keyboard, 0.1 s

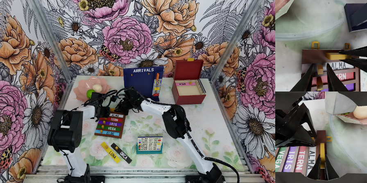R -126 852 564, -77 63 10, 12 0 99, 10. L -187 858 540, 22 87 45, 98 -18 -12, 29. Camera 887, 1 76 65, 100 -2 0

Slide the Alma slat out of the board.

R> x10 L> r1 w1 x1
